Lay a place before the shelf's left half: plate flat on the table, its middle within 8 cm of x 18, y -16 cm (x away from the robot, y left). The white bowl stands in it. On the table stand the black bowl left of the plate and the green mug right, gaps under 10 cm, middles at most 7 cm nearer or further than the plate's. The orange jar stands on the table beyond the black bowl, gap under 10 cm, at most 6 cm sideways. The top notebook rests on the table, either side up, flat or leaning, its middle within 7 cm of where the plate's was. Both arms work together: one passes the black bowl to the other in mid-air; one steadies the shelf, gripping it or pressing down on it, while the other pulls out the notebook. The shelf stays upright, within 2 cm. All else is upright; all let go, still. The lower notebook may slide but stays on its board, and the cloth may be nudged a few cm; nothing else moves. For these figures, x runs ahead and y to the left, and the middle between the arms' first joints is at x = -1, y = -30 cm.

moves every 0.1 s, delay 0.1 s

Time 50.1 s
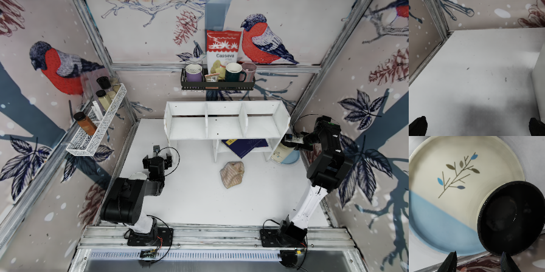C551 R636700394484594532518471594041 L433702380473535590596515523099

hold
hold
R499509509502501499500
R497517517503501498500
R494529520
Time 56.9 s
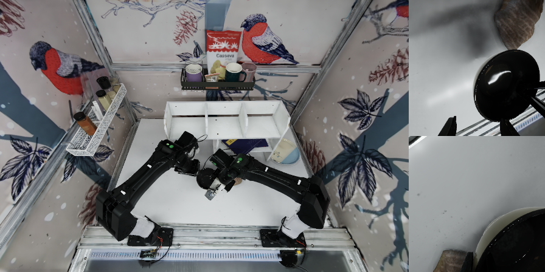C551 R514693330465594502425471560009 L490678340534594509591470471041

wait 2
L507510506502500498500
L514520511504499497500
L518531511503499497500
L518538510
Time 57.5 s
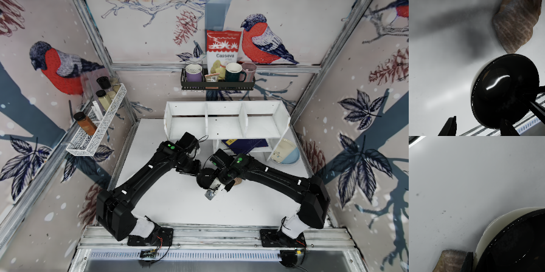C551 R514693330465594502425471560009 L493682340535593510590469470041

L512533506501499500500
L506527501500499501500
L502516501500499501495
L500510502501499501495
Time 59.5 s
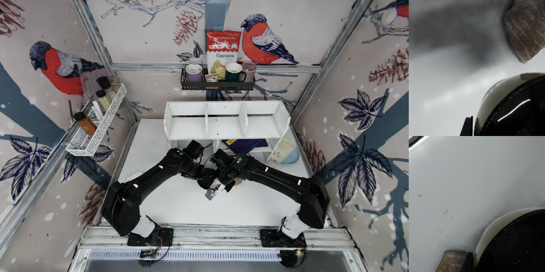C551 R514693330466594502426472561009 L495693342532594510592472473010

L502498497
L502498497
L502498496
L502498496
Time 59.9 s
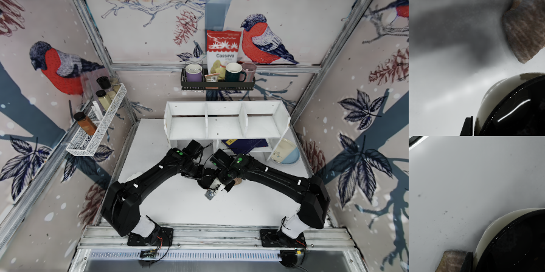C551 R514693330466594502426472561009 L495693342533594511592472472010

L502498496
L502498496
L501498496
L501498496
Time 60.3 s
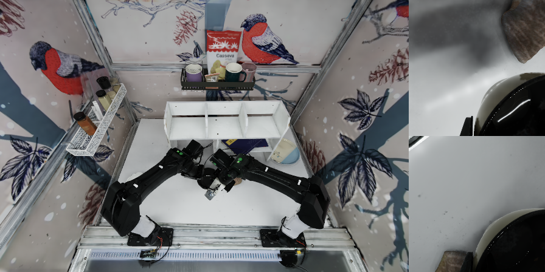C551 R514693330466594502426472561010 L495693342533594511591472471010

L501499496
L501499496
L502499497
R500501502 L502499497
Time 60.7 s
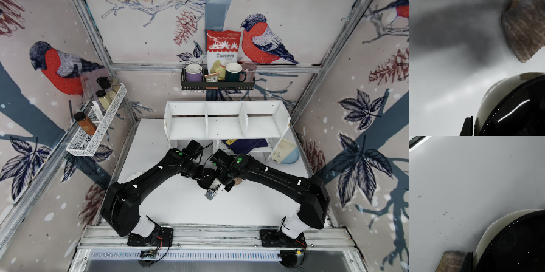C551 R514693330465594501425471560010 L495693342533594511591472471010

R501501502 L502499497
R501501502501500500531 L502499498
R500501502501500500531 L502499498
R502501501500502499519
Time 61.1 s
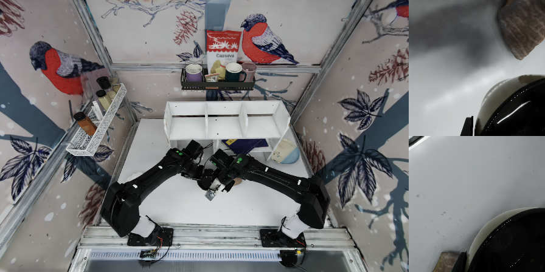C551 R513693331463593503424468557040 L496692339537593506589467468009

R506502498498503497500 L496502507502495503500
R506502498498504497500 L496502507502495504500
R505502498498503497500 L496502507502495504500
R505502498497503498500 L496501507502496503500
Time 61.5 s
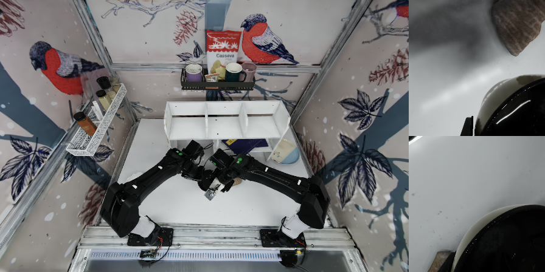C551 R513693331464593503424468557040 L496692339537593506589467469009

R504501498497502498500 L495501507502497503500
R514489494496501496500 L495501507502497503500
R523476489495500495500 L496501507502497503500
R527468495498502497500 L496501507502498503500
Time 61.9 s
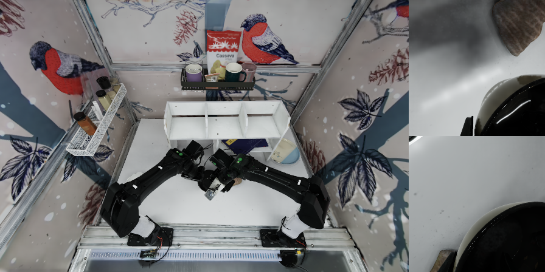C551 R514692330466594502424471559040 L496692339536593507590468470009

R528464503502504501500 L497500506502498502500
R536476515507508503500 L484502502502493501500
R541489523510511504500 L470504497501488500500
R556505529512515503500 L449507487500482500500
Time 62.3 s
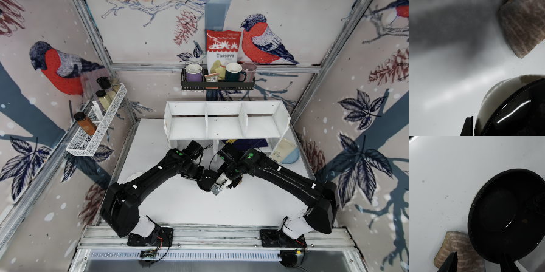C551 R524683335463592511432465564040 L493693339533594509592470473009

R564514533514518503500 L434509482500477500500
R568514536517519503495 L430511478500475500500
R566511538519519504495 L430514475499475500500
R565509538521519504493 L433517472498474501500
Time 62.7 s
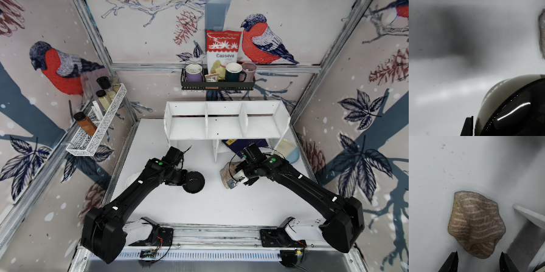C551 R548690345467589532451455574036 L471695334530593520595470499009

R565510539522520503500 L434519470497474501500
R566509538523520503495 L438519469498474500500
R566506539524520502500 L441520469498474500500
R568503539526521502500 L456518475499480499500
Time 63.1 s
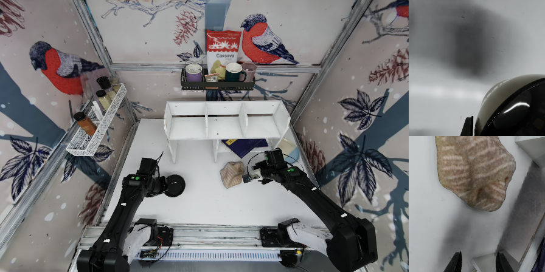C551 R572697354478580555474441576030 L447699327519593530589471534009

R568500540527520501500 L470515482500486498500
R569499537527520501500 L485524495502494498500
R569497536528519501500 L492534503504498499500
R569494536529519500500 L501538501502501498500
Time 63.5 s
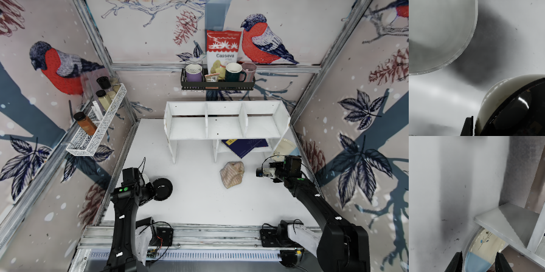C551 R598702363498567574496426567030 L438705322513594533583472548009

R569490537531518498500 L503532498500502497500
R558503526521515499500 L503518501501502498529
R547516514511513501500 L502509503502502498529
R525511507507506502500 L502506502502502498517
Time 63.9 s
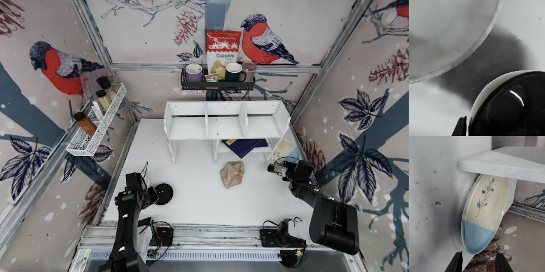C551 R619709368516556581509417555030 L438712322514593533583471548037

R509502505506502501500 L503507498
R500493505506498500500 L504495484496504497500
R498493504505498501500 L506482470493506496500
R497497502503498501500 L500472474494503497500
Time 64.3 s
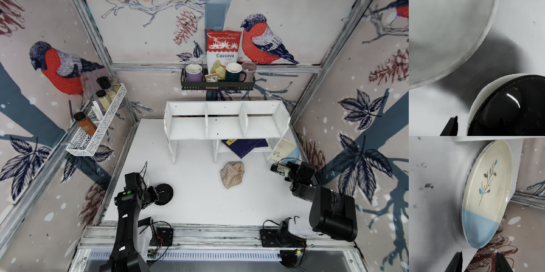C551 R622710369519553583510415552030 L437709319515594531582470549038

R497499501 L495465485498500498500
R498500500 L487476495497491498500
L480487501495484497500
L470493505492474494500
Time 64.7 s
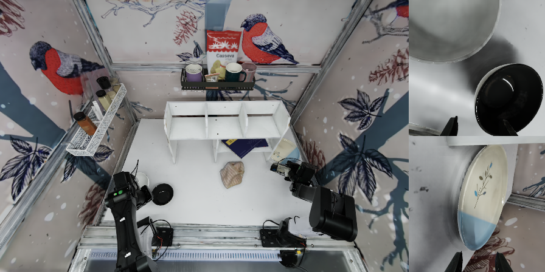C551 R622709370518551584510414550030 L433700319513594533578470555038

L460493508490465493500
L452491510490459492500
L449490510490457493500
L455491508493466495500
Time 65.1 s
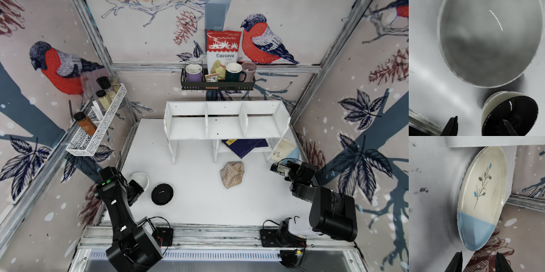C551 R621709370517551584510414550030 L419699323511596526548472583038

L463493506495475496500
L478495502497485498500
L490498499497492499500
L497500497498496500500
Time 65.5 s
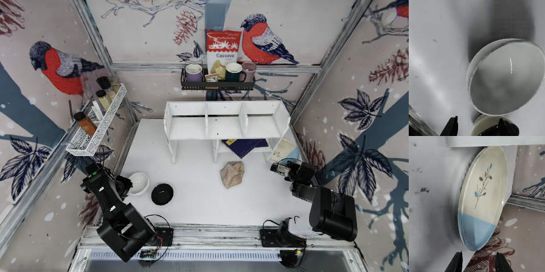C551 R621709370517551584510414550030 L410697326509596526530473591038

L498500497498497500500
L499500497498498500500
L499500496498498500500
L499500497
